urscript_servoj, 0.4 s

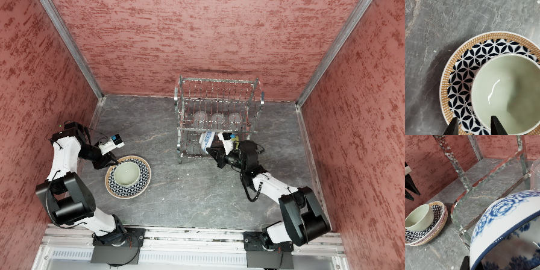R joints 23 87 36 35 -37 16, 333 -52 170, 46 85 -24, 74 -52 -42, 4. L joints 26 95 75 -73 27 80, 285 355 134, 15 -43 -89, -82 -56 13, 29. Camera -81 -11 991, 51 -1 -86, 3 -100 3
servoj([0.4021, 1.5268, 0.6255, 0.6157, -0.6540, 0.2876]) # right
rq_move(244) # right
servoj([0.4461, 1.6597, 1.3017, -1.2739, 0.4695, 1.4033]) # left
rq_move(175) # left

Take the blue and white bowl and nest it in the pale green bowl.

servoj([0.3983, 1.5106, 0.6314, 0.6374, -0.6627, 0.2631]) # right
rq_move(255) # right
rq_move(174) # left
